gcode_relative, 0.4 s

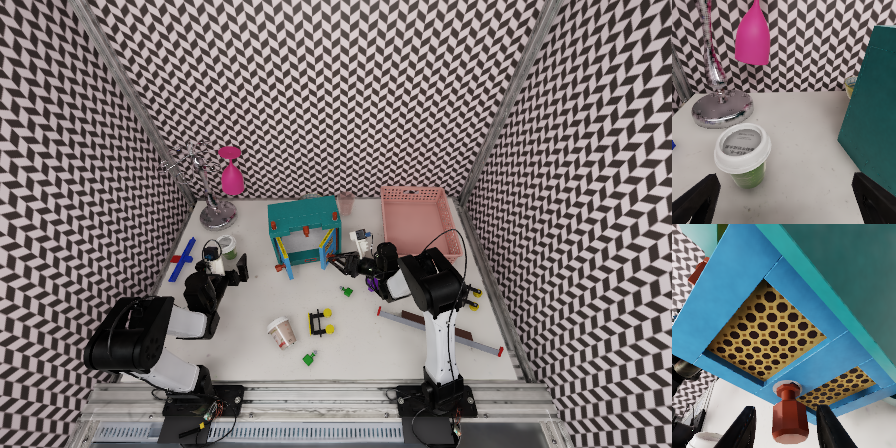R 384 -38 92, 33 94 -10, 64 -31 -70, 42. L 376 297 118, 99 -4 -16, -4 -100 1, 93. Camera -119 -55 878, 64 1 -77, 0 -100 -1

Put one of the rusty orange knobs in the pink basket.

T1 G91 G1 X-0.4 Y0.1 Z-0.2 A0.0 B0.3 C0.1 S16.0
